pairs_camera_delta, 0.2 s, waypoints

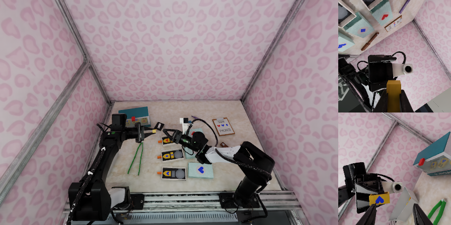R -16 103 774, -89 -41 21, 15 18 97, 48. L -86 100 752, 90 -2 44, -7 -99 10, 16. Camera 893, 0 -64 -77

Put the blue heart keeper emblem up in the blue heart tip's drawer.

R: position x=-7 y=+2 z=-19 rotation rx=+4.5 ry=-4.1 rz=+0.6 grip=+1 | L: position x=+0 y=+0 z=+1 rotation rx=+0.2 ry=-0.2 rz=+0.7 grip=-16
